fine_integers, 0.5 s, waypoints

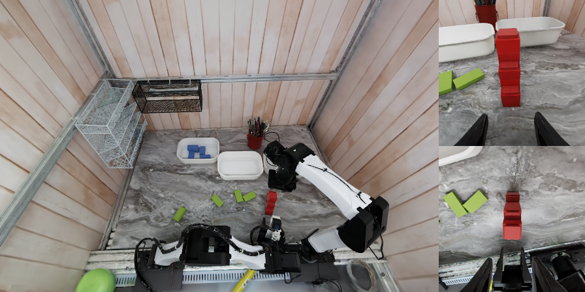R 215 -187 186, 2 1 -100, -25 -97 -2, 44. L 117 -164 66, 92 -25 -30, -27 -96 -3, 51. Camera -121 48 897, 63 0 -78, -3 -100 -2
21516,-18742,18618,-30984,4007,-325,4444,11668,-16396,6646,24037,-3518,17659,5123

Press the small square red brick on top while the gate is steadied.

21154,-18844,20853,-30762,3981,-746,4484,10723,-15869,7825,23908,-3346,17949,5134
